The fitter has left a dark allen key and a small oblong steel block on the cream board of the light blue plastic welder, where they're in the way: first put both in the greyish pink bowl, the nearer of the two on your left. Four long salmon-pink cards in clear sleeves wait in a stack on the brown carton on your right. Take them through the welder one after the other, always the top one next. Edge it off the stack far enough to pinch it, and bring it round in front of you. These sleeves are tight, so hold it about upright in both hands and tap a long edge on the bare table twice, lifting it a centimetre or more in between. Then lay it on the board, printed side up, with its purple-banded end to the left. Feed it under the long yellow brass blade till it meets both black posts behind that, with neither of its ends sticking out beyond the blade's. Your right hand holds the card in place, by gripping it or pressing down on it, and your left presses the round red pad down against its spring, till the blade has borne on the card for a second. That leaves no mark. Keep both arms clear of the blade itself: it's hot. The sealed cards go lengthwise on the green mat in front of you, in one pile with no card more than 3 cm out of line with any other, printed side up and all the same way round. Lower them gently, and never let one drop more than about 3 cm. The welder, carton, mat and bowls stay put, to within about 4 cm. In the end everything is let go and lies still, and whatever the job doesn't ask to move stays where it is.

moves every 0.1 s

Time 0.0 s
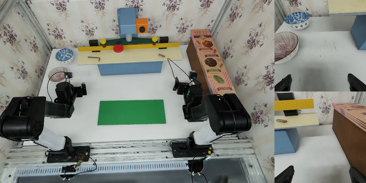C559 R564682383506522597600504493090 L408691381489543590599506509091

L504501496496500500500
L507503492492500500500
L517489491492501500500
L527472493494502500500
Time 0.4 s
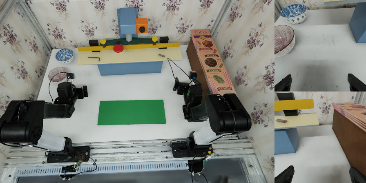C559 R564682383506522597600504493090 L411691378490549586600507507091

L538450498498504499500
L544440499500504499500
L554442500501506498500
L562448500501507498500
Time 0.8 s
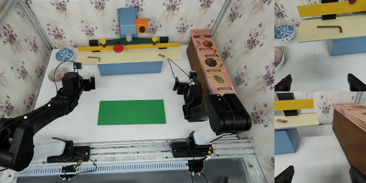C559 R564682383506522597600504493090 L430670381501544590600505496091

L570462500500508498500
L575468501500508497500
L578478503500509497495
L580485503500509497495
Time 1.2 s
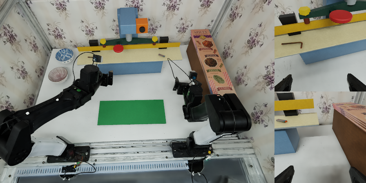C559 R564682383506522597600504493090 L457661381516543589598503480088

L580490504500510498494
L581491505501510498500
L580491510501510497495
L580492513501510497500
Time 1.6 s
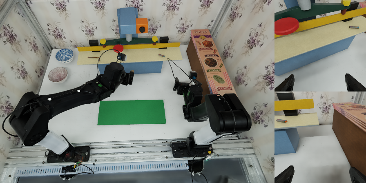C559 R564682383506522597600504493090 L485660384530544585594502466082

L576494519500509498495
L574496522500509498500
L566500527500508499495
L561504530499508499500
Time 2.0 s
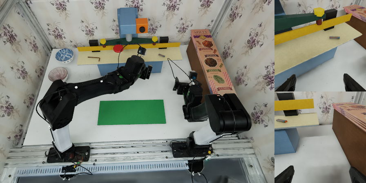C559 R564682383506522597600504493090 L509661393538543582591500458076

L552507533499507500494
L547508534499507501500
L539509533499506502495
L536510532499505502500
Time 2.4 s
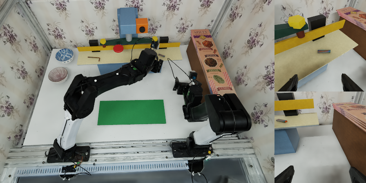C559 R564682383506522597600504493090 L523663403542543580589499454070

L530512529499504502500
L524513529499503501500
L516515524
L512515521500502501500
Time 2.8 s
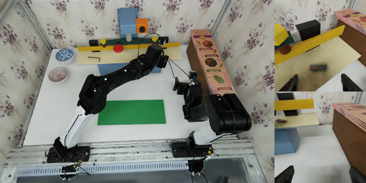C559 R564682383506522597600504493090 L532666413544542579588498452069

L508511515
L506507511
L505503506
L503501503
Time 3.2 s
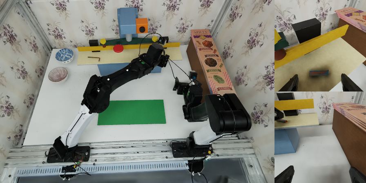C559 R564682383506522597600504493090 L534668416544542579588498452069

L502501502
L502502502
L502502502
L502502502
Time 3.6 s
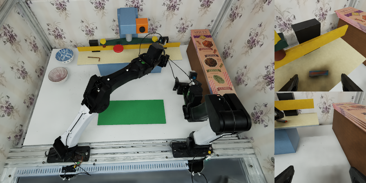C559 R564682383506522597600504493090 L534668416544543579587499452069

L501502502
L500503502
L500502502
hold
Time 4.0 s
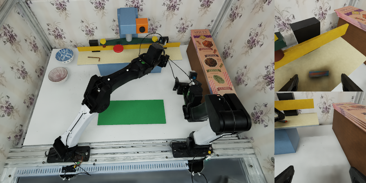C559 R564682383506522597600504493090 L534669417545543579587499451069

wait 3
L501500500501499499500
L501502501
L502506503
L503510505
L504515507500498499500
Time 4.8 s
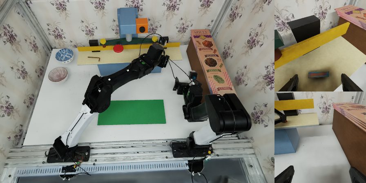C559 R564682383506522597600504493090 L534671418545543578587499451069

L504516507
L503512508
L502508508
L501507507
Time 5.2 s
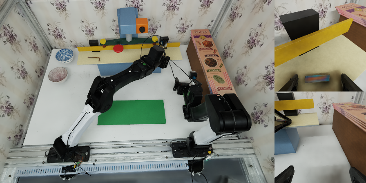C559 R564682383506522597600504493090 L536674419545542579587499451069

L501508506
L499508504
L498508502
L497508501
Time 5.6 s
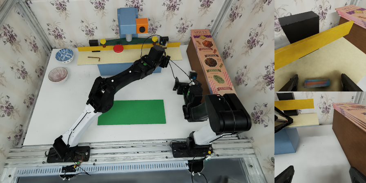C559 R564682383506522597600504493090 L537674420545541579587499451069

L497508501
L497508501
L498508501
L498508501
L498508501
L497507500
L498507500
L498507500
L498507500
L498507500
L498507500
L498507500
L498507500
